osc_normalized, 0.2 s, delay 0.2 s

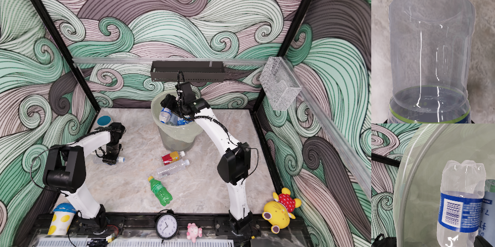R 474 19 296, 57 58 -58, 3 -72 -70, 75. L 309 331 58, 1 32 -95, 100 -3 0, 61. Camera -127 -71 879, 64 0 -76, 1 -100 0

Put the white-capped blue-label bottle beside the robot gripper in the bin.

[-0.068, 0.013, 0.056, -0.075, -0.093, 0.116, -0.77, 0.028, -0.067, 0.110, -0.017, -0.022, -0.077, -0.15]
